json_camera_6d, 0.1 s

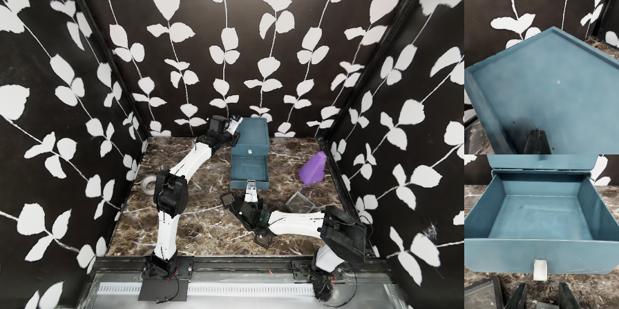R 81 173 863, 4 -47 88, 100 2 -4, 30. L 28 -102 941, 59 -22 78, 74 53 -41, 0. Camera 907, 1 -62 -78
{"right": {"position": [0.081, 0.173, 0.863], "rotation": [0.004, -0.883, -0.469, 0.999, 0.024, -0.037], "gripper": 0.030}, "left": {"position": [0.028, -0.102, 0.941], "rotation": [0.321, -0.818, -0.477, 0.743, 0.530, -0.409], "gripper": 0.000}}

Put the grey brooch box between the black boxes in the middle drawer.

{"right": {"position": [0.091, 0.184, 0.849], "rotation": [0.037, -0.937, -0.347, 0.998, 0.050, -0.029], "gripper": 0.030}, "left": {"position": [0.024, -0.081, 0.957], "rotation": [0.347, -0.851, -0.395, 0.749, 0.505, -0.428], "gripper": 0.000}}
